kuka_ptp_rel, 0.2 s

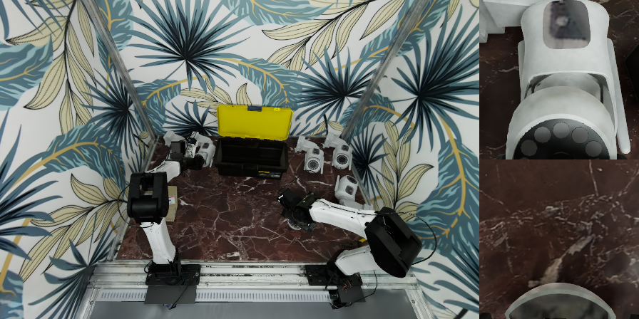R joints 39 82 40 -41 21 74, 217 -205 31, 29 -21 -93, -58 -81 0, 84. L joints 1 111 70 -6 15 8, 501 273 78, 66 -25 -71, -26 -96 10, 62. Camera -125 58 884, 62 0 -79, 0 -100 0

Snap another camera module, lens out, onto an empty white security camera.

R: PTP_REL {A1 0.07, A2 0.03, A3 0.10, A4 -0.10, A5 -0.03, A6 0.06}
R: GRIP(85.1)
L: PTP_REL {A1 -0.24, A2 0.93, A3 1.79, A4 -0.88, A5 -0.30, A6 -0.04}
L: GRIP(49.8)
